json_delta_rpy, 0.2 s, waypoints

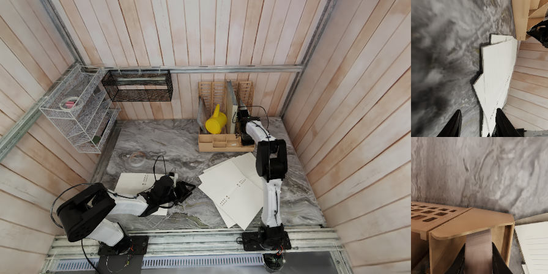R 497 -306 63, 28 -27 -92, -96 -3 -28, 25. L 221 18 44, 41 -74 -53, 25 -47 85, 43. Camera -133 -50 879, 64 -1 -77, -3 -100 -1

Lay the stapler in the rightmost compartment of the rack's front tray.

{"right": {"position": {"x": 0.0, "y": 3.8, "z": -3.1}, "rotation": {"roll": -0.6, "pitch": -1.5, "yaw": -0.5}, "grip": 0.14}, "left": {"position": {"x": 3.0, "y": -12.2, "z": -13.5}, "rotation": {"roll": -1.5, "pitch": -0.1, "yaw": -0.5}, "grip": 0.45}}
